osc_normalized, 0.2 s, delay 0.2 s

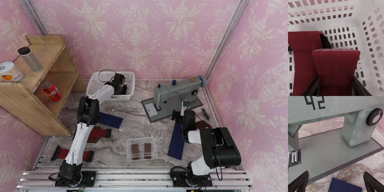R 376 -301 93, 91 -4 -42, -5 -100 0, 95. L 610 123 31, 58 -8 -81, -15 -99 -1, 53. Camera -128 -55 867, 63 0 -77, 0 -100 0

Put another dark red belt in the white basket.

[0.000, 0.000, 0.000, 0.000, 0.000, 0.000, -1.00, 0.000, 0.001, -0.010, -0.001, -0.003, -0.007, -0.02]
